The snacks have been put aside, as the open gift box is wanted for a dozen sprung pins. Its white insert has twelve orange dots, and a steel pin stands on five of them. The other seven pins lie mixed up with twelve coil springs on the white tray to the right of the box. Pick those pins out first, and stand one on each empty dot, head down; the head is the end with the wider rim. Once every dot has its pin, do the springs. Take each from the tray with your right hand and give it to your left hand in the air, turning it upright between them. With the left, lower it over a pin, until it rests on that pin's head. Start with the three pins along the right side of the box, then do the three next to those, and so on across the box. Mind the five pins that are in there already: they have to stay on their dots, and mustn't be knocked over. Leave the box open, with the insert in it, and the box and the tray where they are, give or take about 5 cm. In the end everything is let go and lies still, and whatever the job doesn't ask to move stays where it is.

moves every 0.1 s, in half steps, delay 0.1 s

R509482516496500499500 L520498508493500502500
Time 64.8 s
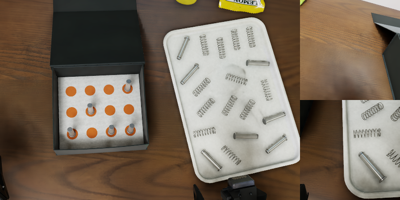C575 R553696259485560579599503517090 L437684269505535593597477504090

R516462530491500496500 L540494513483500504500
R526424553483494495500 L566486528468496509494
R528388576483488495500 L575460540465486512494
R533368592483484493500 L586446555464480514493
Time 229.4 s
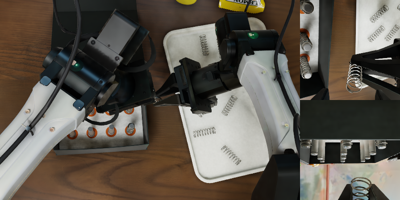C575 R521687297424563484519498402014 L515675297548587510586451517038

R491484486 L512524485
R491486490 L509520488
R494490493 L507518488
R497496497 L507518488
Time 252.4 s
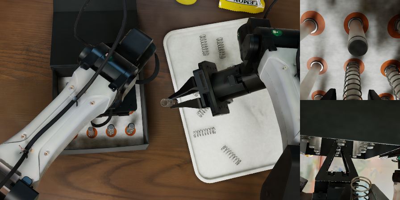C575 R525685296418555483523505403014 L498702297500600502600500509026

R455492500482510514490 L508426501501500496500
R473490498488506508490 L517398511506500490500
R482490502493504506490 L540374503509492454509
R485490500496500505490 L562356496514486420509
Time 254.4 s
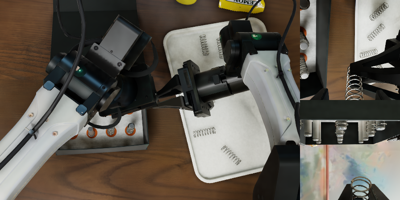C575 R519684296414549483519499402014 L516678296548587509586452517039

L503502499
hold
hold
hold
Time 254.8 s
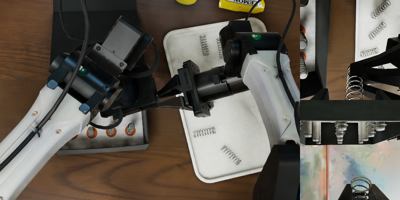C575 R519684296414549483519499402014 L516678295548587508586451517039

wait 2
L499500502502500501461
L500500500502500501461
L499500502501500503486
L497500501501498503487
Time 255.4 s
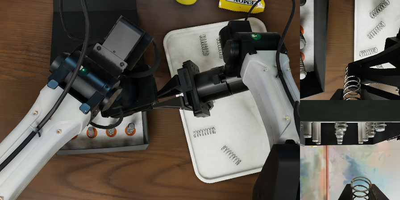C575 R519684296414549482519498402014 L517678295549587508585451517014

L497500501501498503487
R502500501500502500517
R502500501500502500517
R524488505500500500513
R544478509
R569486505533484492500 L480502518502502518490
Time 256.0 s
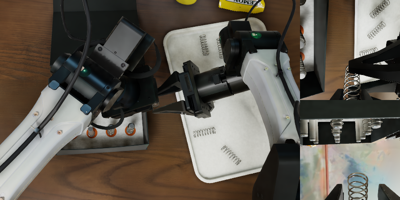C575 R520681295414547480519494402030 L517678295548587508586451517014

R591502499565468482500 L465506536503506536490
R587520480586448471500 L443506574512512556490
R581522469599434466500 L425506599518518574490
R577522457601420460500 L425512597520518559490
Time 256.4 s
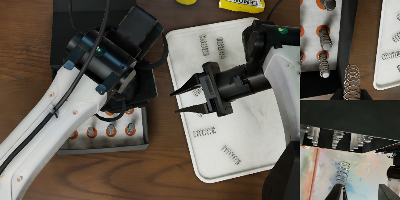C575 R532684295422561483537523410030 L510680299521598501596479515014

R578524453596414458500 L430520591519514540490
R582532455588408455500 L438518560510508523490
R586534456582404455500 L455514538506504513490
R586534456576398454500 L474506522504504506490
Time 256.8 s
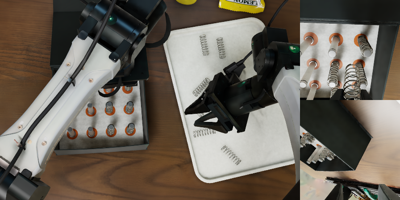C575 R541689288442580486575545451030 L502685309505600505599495510014

R588532457570394452500 L484502513
R588530457560390451500 L486502509
R588530455555386448500 L486502509
R588530457545384447500 L486502509
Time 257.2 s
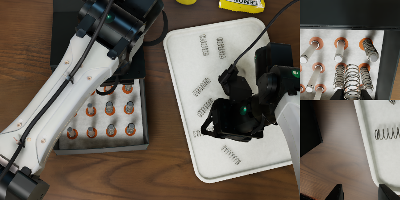C575 R552695282466594491593534511030 L501685309504600505600496508014

R586526456536384446500 L486502509
R577534463526398450500 L488502508
R564540469517412455500 L493502506
R544540476510440469500
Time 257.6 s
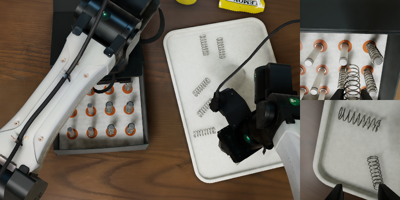C575 R562701277491600497580509560030 L499685310503600506600496508014

R528534483504464480500
R517518489503482488500
R512506492504490491500
R508504490503494493500
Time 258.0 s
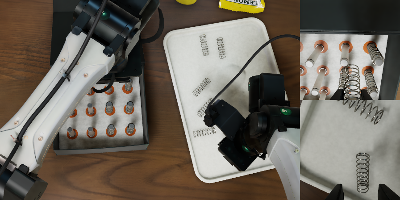C575 R564705276497600497571504570030 L500685310503600506600496508014

R507502492502496494500
R507498492502496494500
R507498494502498494500
R506496496
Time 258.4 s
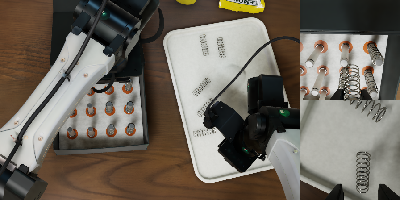C575 R565706275498600497570503571030 L500685310503600506600496508014

R503496497
hold
hold
hold
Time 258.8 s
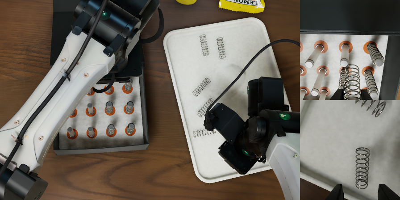C575 R565706275500600498570502571030 L500685310503600505600496508014

hold
R500520504 L498500499
R501540509 L496502499
R499556502 L494504498
R498566493491500501500 L493502495
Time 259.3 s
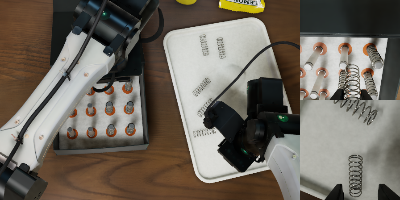C575 R565709278500600503570498571030 L499686311503600506600496508014

R499556487489500502500 L493500495
R500542489491500501500 L492498493
R499526491493500502500 L494490493
R499520491493502502500 L496482494
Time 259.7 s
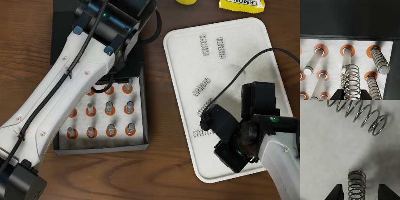C575 R565715277500600502570499572030 L499689311503600505600497509014

R499516491493502502500 L496482494
R498516493493502502500 L496482494
R498516493493502502500 L496482494
R498516493493502502500 L496482494
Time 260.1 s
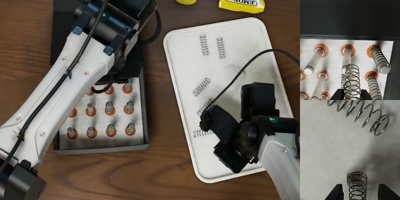C575 R565715277500600501570500572030 L499689310502600504600497509014

R500512496493500502500 L499484497
R499506497 L500484500
L502486501
L502490501
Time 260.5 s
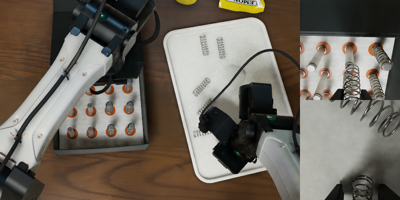C575 R565717276500600498570502572030 L498687310503600505600497508014

R501498503 L502494501
R501498503
R500498504
R500498504
R502496505
R502496505
R500498504
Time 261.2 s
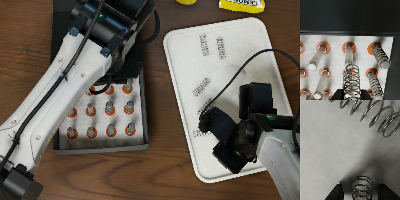C575 R565717276500600498570501572030 L498687310503600505600497508014

hold
hold
hold
R500498500502500501471 L498502499
R500500500500500500471 L494504498
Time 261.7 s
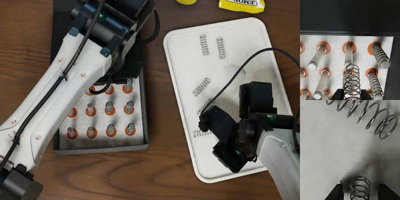C575 R565717276500600498570501572014 L498687310503600505600496508014

R500500500500500500488 L493506497
R500500500500500500488 L492512493
R500498500500500500488 L492518493
L494520493
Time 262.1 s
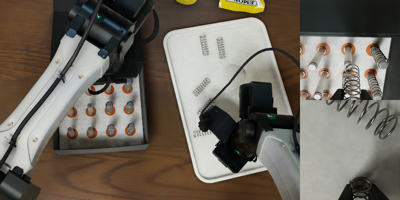C575 R565717276500600498570501572014 L498686310504600507600495508014

L494520493
L493520495
L494522493
L494522493
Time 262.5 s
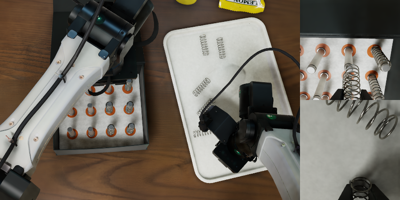C575 R565717276500600498570501572014 L498688310504600507600495508014

L494518493
L494514493
L494514493
L494514493
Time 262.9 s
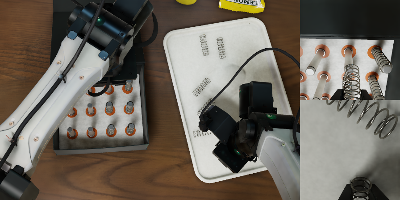C575 R565717276500600498570501572014 L498689310504600507600495508014

L494514493
L494514493
L495514496
L497514497
L497514497
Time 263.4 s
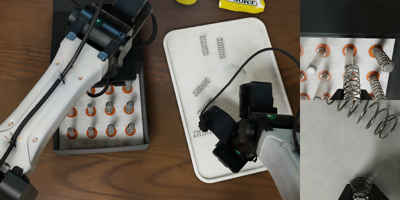C575 R565717276500600498570501572014 L498689310504600507600495508014

L497514497
L497514497
L499512497
L499512497
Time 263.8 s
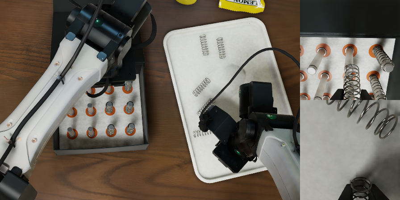C575 R565717276500600498570501572014 L497689310504600507600495508014

L499512497
L499512497
L498512499
L499512497
L498512499
L498512499
L498512499
L498512499
L498510499
L498510499
L500510500
L500510500
L500510500
L500504500
L500496500500500500490
L499488502
L499478502505500498490
L501470503508500497490
L502464505509500495490
L520452499509500495490
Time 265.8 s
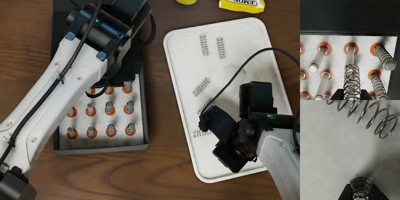C575 R565717276500600498570501572014 L497689309504600506600495508014

L538442496509500495490
L538448506509500495490
L535458516509500495490
L517468517509498495490
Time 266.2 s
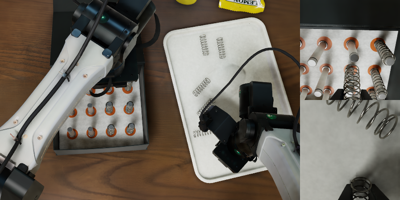C575 R565717276500600498570501572014 L498688308501600502600499508014

L507472520509498495490
L507468516510498495490
L508468512510500495490
L506468511510500495490
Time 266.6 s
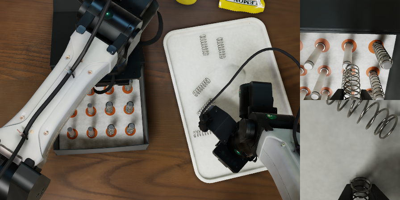C575 R565717276500600498570501572014 L499689309501600501600499508014

L507468509510500495490
L507468509510498495490
L507468509510498495490
L507468509509500495490
L507470509509500495490
L504478506506500496490
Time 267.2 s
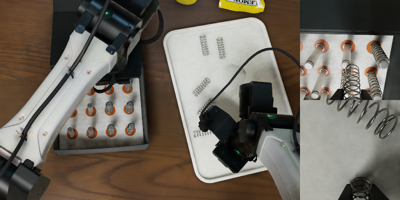C575 R565717276500600498570501572014 L499687310502600504600497508014

L501486503
L502488501
L502488501
L500492500
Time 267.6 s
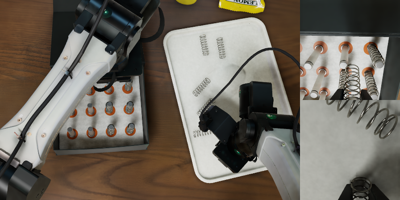C575 R565717276500600498570501572014 L500686310503600504600497508014

L500492500
L500494500
L500494500
L500494500
L500494500
L500494500
L500494500
L500494500
L500494500
L500494500
L501496498
L500496500
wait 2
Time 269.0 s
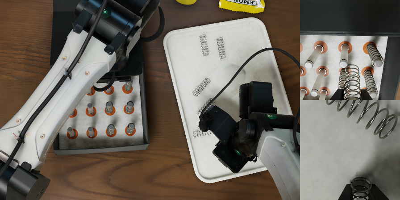C575 R565717276500600498570501572014 L500685310503600505600496508014

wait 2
L498502499
L496504499
L493508495
L491514494
L491520496
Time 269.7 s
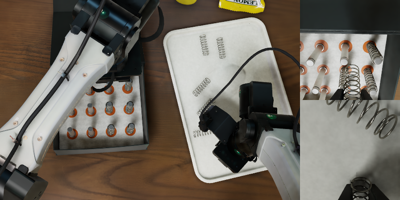C575 R565717276500600498570501572014 L499684310504600506600496508014

L491522496
L493518497
L495514496
L496512499
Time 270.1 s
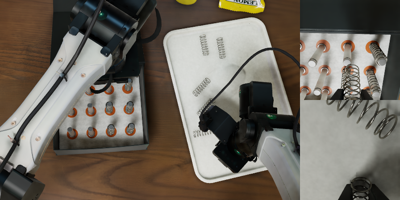C575 R565717276500600498570501572014 L499685310503600505600496508014

L496512499
L498514499
L498512499
L498508499
